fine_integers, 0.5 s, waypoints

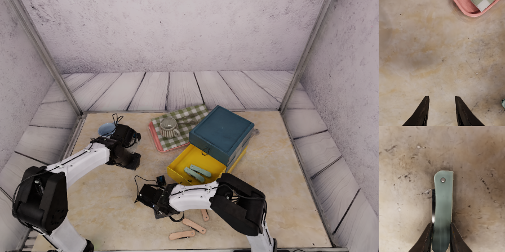R 197 36 14, 32 10 -94, 28 -96 0, 24. L 358 184 89, 31 -11 -94, -31 -95 1, 32. Camera -133 -57 890, 66 0 -75, -1 -100 -1
19686,3611,1433,-30152,-4375,-5190,2403,35774,18359,8909,30000,-4813,5102,3179

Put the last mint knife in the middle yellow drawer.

19414,3130,1313,-30230,-4454,-5137,1740,35747,18339,8900,30055,-4839,5052,3170
